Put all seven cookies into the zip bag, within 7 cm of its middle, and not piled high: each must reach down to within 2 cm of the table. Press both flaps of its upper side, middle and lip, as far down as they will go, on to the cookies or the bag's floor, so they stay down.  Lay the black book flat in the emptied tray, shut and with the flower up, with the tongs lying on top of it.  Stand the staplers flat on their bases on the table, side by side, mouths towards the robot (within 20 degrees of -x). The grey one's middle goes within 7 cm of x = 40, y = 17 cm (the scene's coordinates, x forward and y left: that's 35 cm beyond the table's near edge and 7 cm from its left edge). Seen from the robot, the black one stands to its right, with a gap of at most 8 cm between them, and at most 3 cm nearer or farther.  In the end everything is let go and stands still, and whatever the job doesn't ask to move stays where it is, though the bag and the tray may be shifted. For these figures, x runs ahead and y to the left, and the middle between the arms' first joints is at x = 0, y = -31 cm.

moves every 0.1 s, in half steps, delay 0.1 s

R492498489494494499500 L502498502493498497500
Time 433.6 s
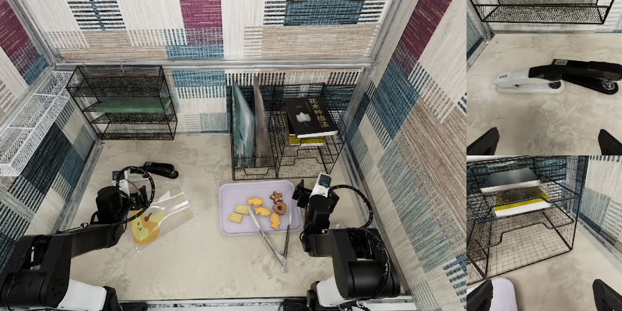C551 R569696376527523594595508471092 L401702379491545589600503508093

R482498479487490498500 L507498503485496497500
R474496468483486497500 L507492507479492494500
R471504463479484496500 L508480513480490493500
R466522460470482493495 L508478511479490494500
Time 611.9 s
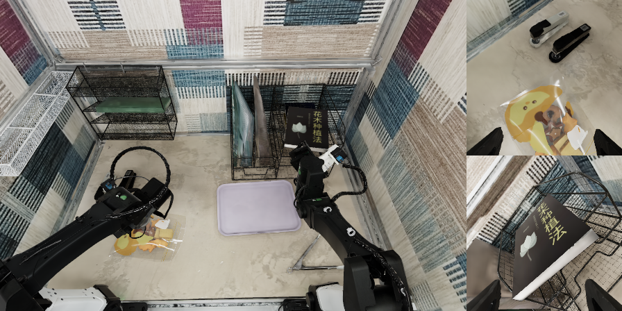C551 R559665389530516594559574468075 L413681344450574546568500573085

R510504498537542536500 L489492496
R511506496537542536500 L493496497
R511508494535542536500 L497500496
R509512492535542536500
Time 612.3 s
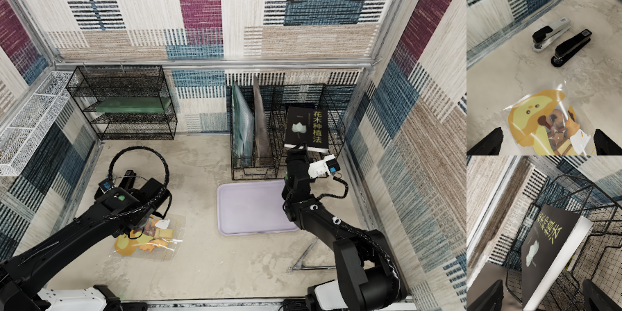C551 R557666389544507589540588473074 L412680344449572547568501573085

R507514493533542537500
R507514493533542537495
R507510495535542536495
R508502499538540538495
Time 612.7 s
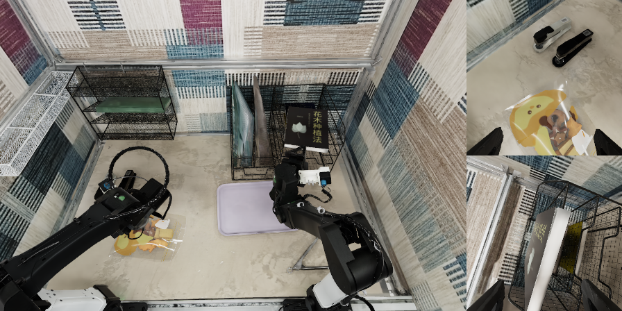C551 R556670388560503580517597483068 L412680344448572546568502573085

R508500500538540538500
R514506520528532529495
R519512535520526521500
R516516534510516510500
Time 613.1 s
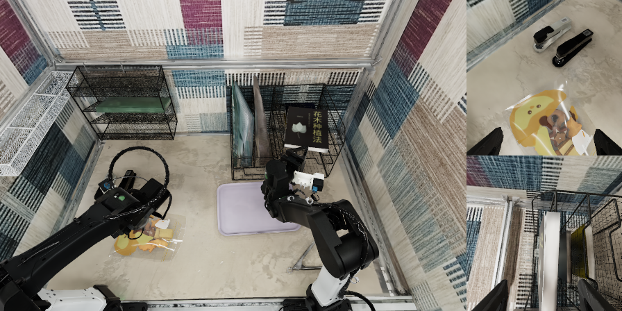C551 R556669391569501572502600496063 L412680344448572546568502573085

R520516533503510504500
R522510532500508502500
R521506537
R517508536
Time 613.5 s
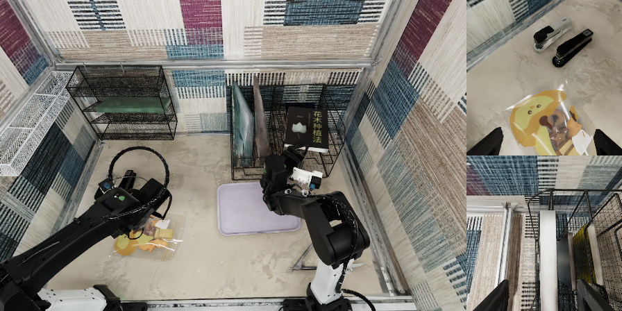C551 R558670395573501569498600500063 L412680344448572546568502573085

R514514532493500497500
R509516525491500496500
R507516527491498496492
R505516528491498496492
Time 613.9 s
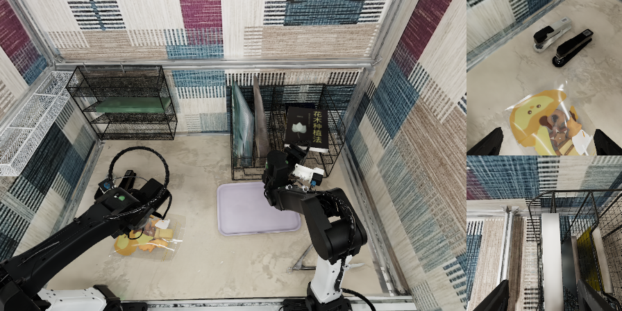C551 R560670397573501568498600501060 L412680344448572546568502573085

R508516531491498496495
R510516531491498496500
R507516527491498496500
R506516521491498496500
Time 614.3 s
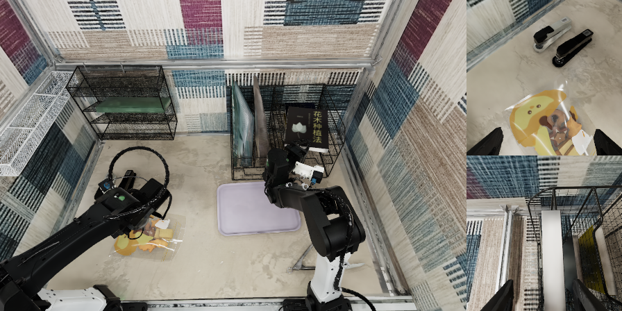C551 R561670399573500568498600502055 L412680344448572546568502573085

R503516518489498496500
R503516516489500496500
R503516516489500496460
R503516514491500496460
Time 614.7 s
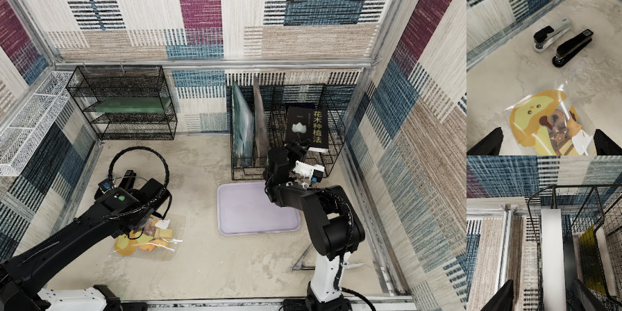C551 R561670400573501568498600501037 L412680344448572546568502573085

R504516509491500496463
R501504508495498497482
R499502506495498497482
R499504506498498498482
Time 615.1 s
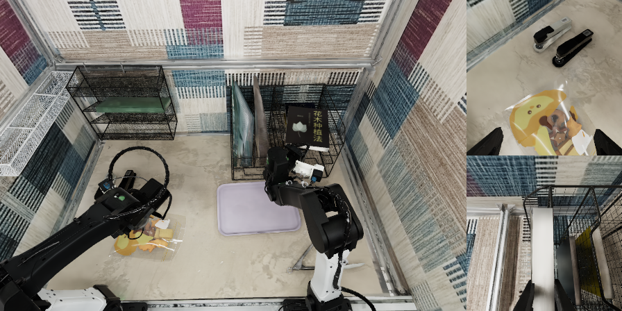C551 R561671401574502568499600499018 L412680344448572546568502573085

R499504504
R498504502
R498504500
R498504500
R498504500
R498504500
R498504500
R498504500
R498504500
R498504500
R498504500
R498504500
R498504500
R504490489500494498490
R508474480504490497490
